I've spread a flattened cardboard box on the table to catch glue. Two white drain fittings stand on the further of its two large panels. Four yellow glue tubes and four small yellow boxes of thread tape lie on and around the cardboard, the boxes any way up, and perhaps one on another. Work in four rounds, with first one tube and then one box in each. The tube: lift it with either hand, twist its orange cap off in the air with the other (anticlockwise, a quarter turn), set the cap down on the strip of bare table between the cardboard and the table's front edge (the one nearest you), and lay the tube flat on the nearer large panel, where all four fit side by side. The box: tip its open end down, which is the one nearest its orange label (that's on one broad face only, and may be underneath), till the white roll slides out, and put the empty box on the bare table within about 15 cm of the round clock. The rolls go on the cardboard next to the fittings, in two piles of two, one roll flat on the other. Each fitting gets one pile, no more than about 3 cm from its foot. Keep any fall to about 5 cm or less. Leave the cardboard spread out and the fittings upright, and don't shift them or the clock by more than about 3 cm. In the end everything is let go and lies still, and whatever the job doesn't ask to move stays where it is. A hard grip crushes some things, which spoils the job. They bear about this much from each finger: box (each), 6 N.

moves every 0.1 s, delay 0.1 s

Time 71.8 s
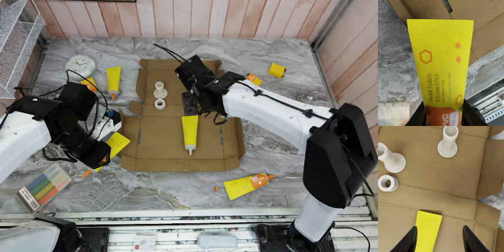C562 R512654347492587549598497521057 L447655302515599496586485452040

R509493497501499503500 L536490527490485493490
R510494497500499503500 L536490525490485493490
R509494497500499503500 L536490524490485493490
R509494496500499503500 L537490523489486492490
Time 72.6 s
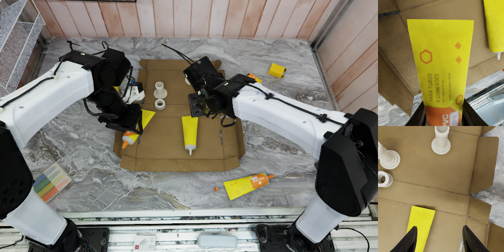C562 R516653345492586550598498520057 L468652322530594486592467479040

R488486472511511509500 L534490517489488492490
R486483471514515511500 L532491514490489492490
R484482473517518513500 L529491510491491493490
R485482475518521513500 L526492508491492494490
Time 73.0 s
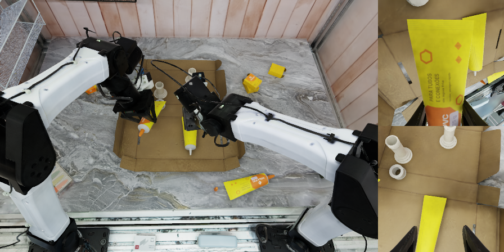C562 R509650333490580559599502514057 L477651329539590483591459491040

R483483478519523512500 L523493506492494495490
R483484480519524511500 L520493505493494496490
R483485483520524510500 L518494503494495496490
R483487486520525509500 L516494502494496496490
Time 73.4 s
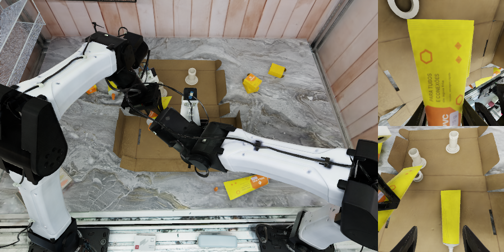C562 R501646324492570571600509502057 L481651332543588482590456498040

R481487489520524508500 L515494502495497497490
R482486490520523507500 L515495502495498497490
R486487493518521505500 L514495501495498497490
R490488496517519503500 L514495500495498497490
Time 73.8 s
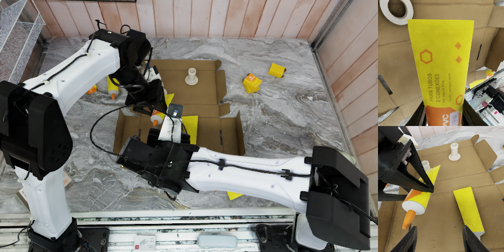C562 R490643319500556583598518488057 L484650334546587481588453502040

R496492501514516500500 L513495499495498498490
R499495504513514499500 L514495500496498498490
R502498509511511498500 L511498497496499498490
R503500512509509498500 L508503494495499499490
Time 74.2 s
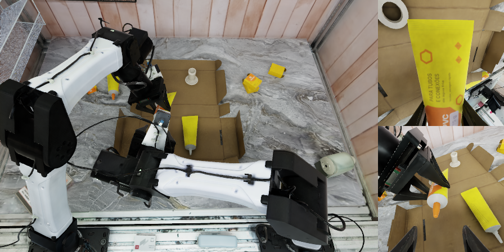C562 R483641319509546588594525477057 L486650335548586481588452505040

R507502512507506497500 L507503494496500499490
R509503512505505497500 L506503494496500500490
R510504512504504497500 L506503494496500500490
R511506513503504496500 L506503494496500500490
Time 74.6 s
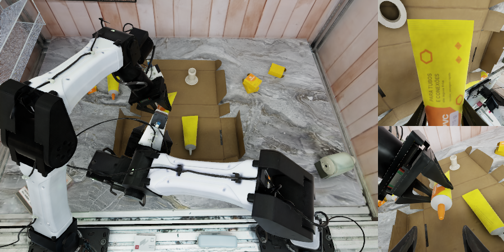C562 R482642320511543589593526476057 L486650335548585480587452505040

R511507513503503495500 L506503494496500500490
R511508512503502494500 L506503494496500500490
R510508511502502494500 L506502495497500500490
R511507510502502493500 L504500496
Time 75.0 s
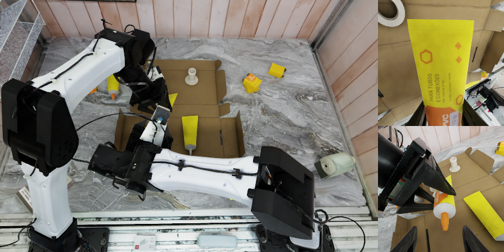C562 R482642323512543590592528474057 L487651334548585479588452506040

R510506508502502494500 L501498498
R510506506502501494500
R509507504502501494500
R510507504502501494500
